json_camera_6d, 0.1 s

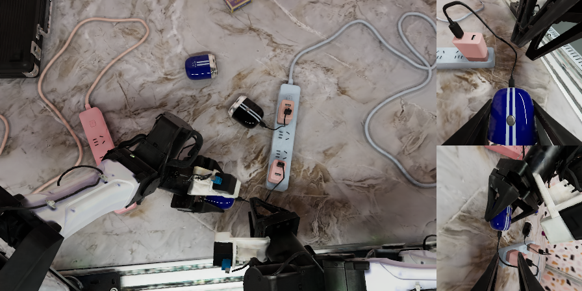R 68 119 713, -40 -51 76, 4 -84 -54, 29. L 5 99 774, 75 36 56, -23 93 -29, 57. Camera 813, 1 -24 -97
{"right": {"position": [0.068, 0.119, 0.713], "rotation": [-0.917, 0.188, -0.352, 0.037, -0.838, -0.545], "gripper": 0.029}, "left": {"position": [0.005, 0.099, 0.774], "rotation": [0.622, -0.091, -0.778, -0.229, 0.929, -0.292], "gripper": 0.057}}

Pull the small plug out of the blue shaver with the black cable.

{"right": {"position": [0.057, 0.116, 0.703], "rotation": [-0.902, 0.181, -0.391, 0.062, -0.843, -0.534], "gripper": 0.028}, "left": {"position": [0.004, 0.091, 0.742], "rotation": [0.522, -0.049, -0.852, -0.307, 0.921, -0.241], "gripper": 0.016}}
